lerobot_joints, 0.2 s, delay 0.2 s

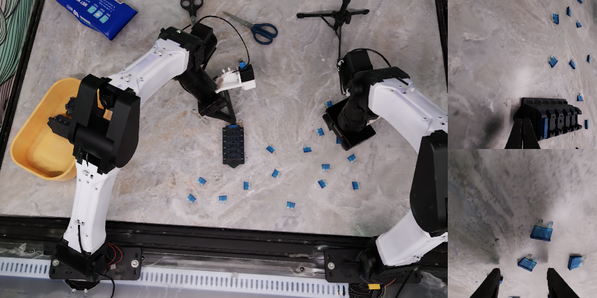R joints 9 103 64 -53 -1 70, 296 -255 23, -3 0 -100, -88 -48 3, 47. L joints -26 138 108 -67 44 49, 341 4 32, -37 -58 -72, -84 -12 53, 0. Camera -2 -5 845, 31 3 -95, 1 -100 -3
{"right_j1.pos": 8.8, "right_j2.pos": 103.3, "right_j3.pos": 63.8, "right_j4.pos": -52.7, "right_j5.pos": -0.5, "right_j6.pos": 70.3, "right_grip.pos": 53, "left_j1.pos": -26.2, "left_j2.pos": 137.9, "left_j3.pos": 108.3, "left_j4.pos": -66.9, "left_j5.pos": 43.7, "left_j6.pos": 48.9, "left_grip.pos": 0}

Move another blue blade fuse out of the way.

{"right_j1.pos": 9.3, "right_j2.pos": 101.6, "right_j3.pos": 64.2, "right_j4.pos": -54.0, "right_j5.pos": 0.1, "right_j6.pos": 11.6, "right_grip.pos": 53, "left_j1.pos": -26.2, "left_j2.pos": 137.9, "left_j3.pos": 108.3, "left_j4.pos": -66.9, "left_j5.pos": 43.7, "left_j6.pos": 48.9, "left_grip.pos": 0}
